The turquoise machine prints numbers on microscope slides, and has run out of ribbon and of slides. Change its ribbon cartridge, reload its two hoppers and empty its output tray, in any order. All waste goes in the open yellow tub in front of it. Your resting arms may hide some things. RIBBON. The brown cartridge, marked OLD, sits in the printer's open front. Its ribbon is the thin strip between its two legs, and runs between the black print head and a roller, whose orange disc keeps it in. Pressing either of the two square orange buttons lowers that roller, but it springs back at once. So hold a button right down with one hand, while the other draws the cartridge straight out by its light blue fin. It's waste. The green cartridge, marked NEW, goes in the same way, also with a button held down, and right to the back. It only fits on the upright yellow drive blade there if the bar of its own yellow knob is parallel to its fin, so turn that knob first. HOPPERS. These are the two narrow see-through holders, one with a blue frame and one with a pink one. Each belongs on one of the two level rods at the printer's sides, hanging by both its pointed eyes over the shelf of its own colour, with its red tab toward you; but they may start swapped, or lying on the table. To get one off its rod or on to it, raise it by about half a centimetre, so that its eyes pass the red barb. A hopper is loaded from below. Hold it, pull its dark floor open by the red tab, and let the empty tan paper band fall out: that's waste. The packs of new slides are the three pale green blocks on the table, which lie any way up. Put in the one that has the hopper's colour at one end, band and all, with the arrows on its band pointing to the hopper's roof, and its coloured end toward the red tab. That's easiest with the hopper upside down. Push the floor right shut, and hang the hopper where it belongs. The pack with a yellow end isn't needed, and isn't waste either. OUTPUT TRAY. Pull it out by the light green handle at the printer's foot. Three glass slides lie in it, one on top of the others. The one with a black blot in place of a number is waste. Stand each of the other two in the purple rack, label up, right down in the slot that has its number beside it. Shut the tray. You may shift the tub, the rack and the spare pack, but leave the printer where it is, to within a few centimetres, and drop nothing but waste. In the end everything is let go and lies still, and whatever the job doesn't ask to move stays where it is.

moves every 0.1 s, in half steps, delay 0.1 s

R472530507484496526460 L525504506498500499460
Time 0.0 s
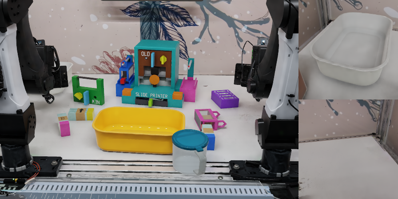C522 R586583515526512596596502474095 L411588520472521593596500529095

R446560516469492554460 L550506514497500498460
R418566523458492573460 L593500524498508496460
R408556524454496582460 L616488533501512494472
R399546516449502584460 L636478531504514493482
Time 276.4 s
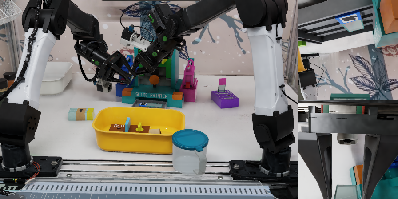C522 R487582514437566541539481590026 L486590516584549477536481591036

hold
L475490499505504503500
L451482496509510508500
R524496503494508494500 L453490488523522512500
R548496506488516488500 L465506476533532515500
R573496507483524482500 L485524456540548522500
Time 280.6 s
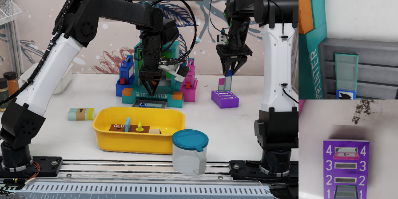C522 R565588526494595529598500520025 L502600513504599512482513402036

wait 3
R497506501
R497512501
R496516502
R495516504
R496510507
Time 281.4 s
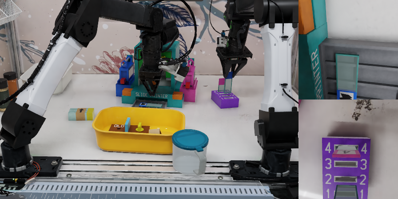C522 R566590525494596528598500519025 L502600513504599512482513402036

R496506507
R496502507
R494502506
R495502504
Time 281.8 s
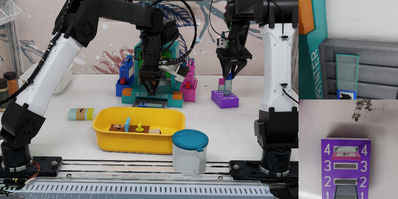C522 R566591525494596529598500519025 L502600513504599512482513402036

R495504504
R496504502 L500506500
R497504501 L499512502
L501518503
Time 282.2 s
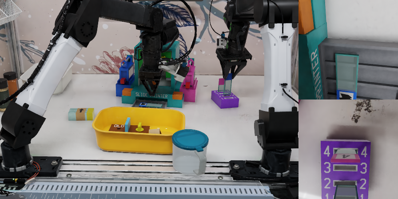C522 R566591526494596529598500519025 L502600513504599512482513402036

L503520507
L505520510
L507518511
L507518511
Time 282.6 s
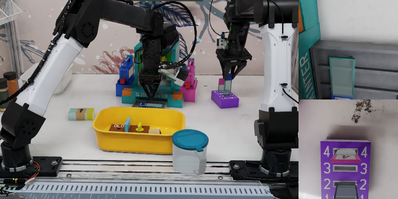C522 R566592526494596529598500519025 L502604512503599511482511402036

L507516511
R500500500 L505516510
L505516510
L505518510503502499500
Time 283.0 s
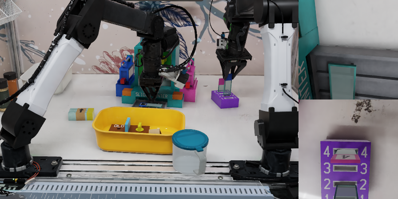C522 R566592526494596529598500519025 L502606513503599511482511402036

R500500500 L506520513
R500502500 L506520513
L506518513
L505518510
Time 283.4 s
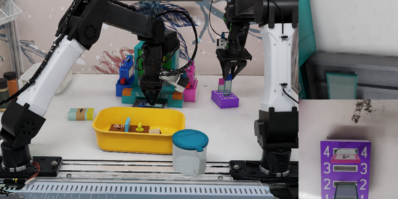C522 R566592526494596529598500519025 L502609513503599511482511402036

L505514510
L504510509
R500502500 L505506510
R500502500 L505502508
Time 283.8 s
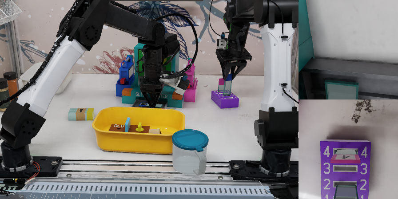C522 R566592526494596529598500519025 L503611513503599511482511402036

R500504500 L503502507
L503502507
R499504502 L503502507
R500504500 L503502507
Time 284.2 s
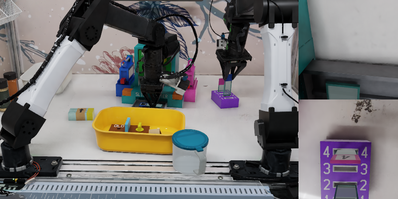C522 R566592526494595529598500519025 L503611514503599511481512402036

R500504500 L502504504
R500504500 L501504503
L499504502
R500504500
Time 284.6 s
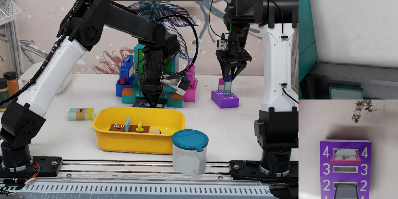C522 R565593526494596529598500519025 L503612514504599512481513403036

R500504500 L499504502
R500504500
R500506500 L499504502
R500506500
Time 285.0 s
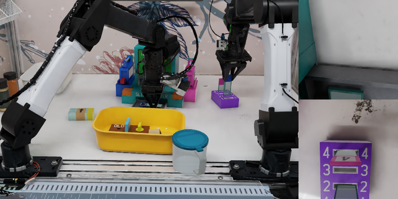C522 R565593526494595529598500519025 L504612514504599512481512403036

R500506500 L499502502
R501512498
R501518498 L497504501
R503522499 L497504501
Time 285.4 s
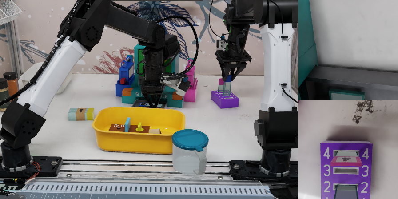C522 R565594526494595529598500519025 L504613515504599512481513403036

R502518501 L497506501
R502514501 L497504501
R502514501 L497504501
R502516501 L497506501
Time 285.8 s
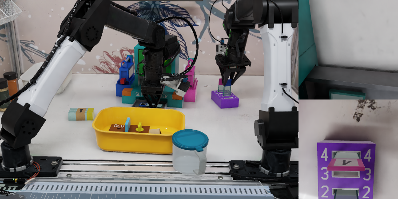C522 R565597526494596529598500519025 L503613515503599513481513403036

R502518501 L499506502
R502512501 L500506500
R502504501 L500506500
R500500500 L500500500
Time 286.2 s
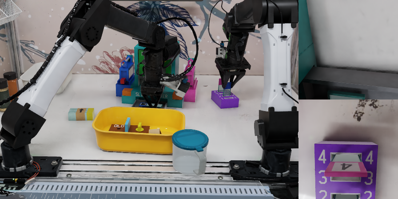C522 R565599526494596529598500519025 L503613515503599513481513403036

hold
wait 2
R500500500500500500518 L500500500500500500484
R500500500500500500518 L500500500500500500484
R500500500500500500512 L500500500500500500492
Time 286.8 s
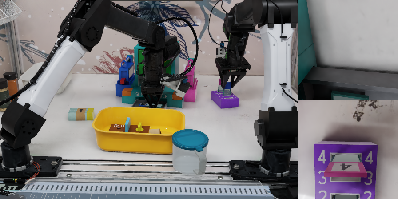C522 R565599526494596529598500519036 L503613515503599513481513403027

hold
L500500500500500500495
L500500500500500500495
R500480500 L500500500500500500506
R498458499
R498430499
R499404502
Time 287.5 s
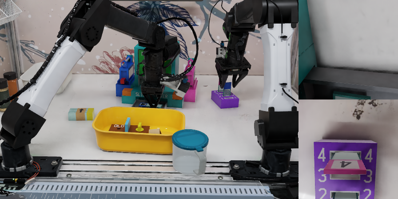C522 R565598526494596528598500519042 L503613515503599513481513403025

R499420497 L499488497
R499448490 L499476494
R500472481 L497444489
R499476486 L497412486
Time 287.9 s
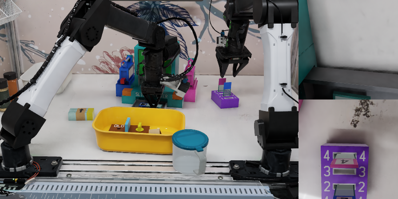C522 R565590527494596529598500519042 L503613515503599512481513403025

R500474493 L500414488
R499472497 L503426495
R498472499 L500446493
R499472502 L501450494
